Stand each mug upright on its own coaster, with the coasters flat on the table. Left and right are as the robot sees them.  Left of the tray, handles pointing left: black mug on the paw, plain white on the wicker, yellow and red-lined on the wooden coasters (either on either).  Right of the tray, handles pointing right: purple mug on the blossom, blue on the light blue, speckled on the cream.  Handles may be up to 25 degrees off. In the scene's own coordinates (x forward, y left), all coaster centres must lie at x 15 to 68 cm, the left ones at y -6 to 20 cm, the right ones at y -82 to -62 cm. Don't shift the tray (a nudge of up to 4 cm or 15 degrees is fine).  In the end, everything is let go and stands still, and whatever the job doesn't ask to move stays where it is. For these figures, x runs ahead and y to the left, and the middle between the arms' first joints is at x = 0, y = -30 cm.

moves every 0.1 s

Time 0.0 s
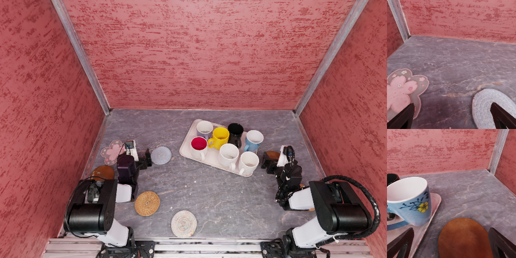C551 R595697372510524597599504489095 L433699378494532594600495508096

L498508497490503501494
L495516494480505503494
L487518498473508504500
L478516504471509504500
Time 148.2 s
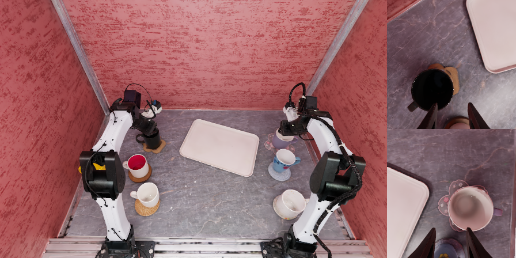C551 R607685396497588547600501506039 L452681395529587539581499441040

hold
hold
hold
hold
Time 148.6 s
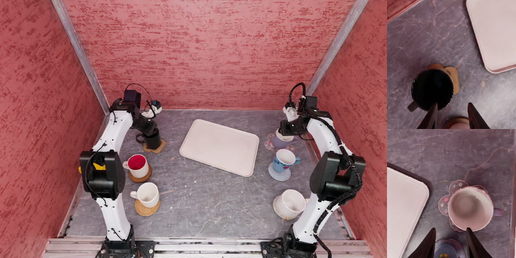C551 R607685396497588548600501506039 L452681395529587539581499441040

done
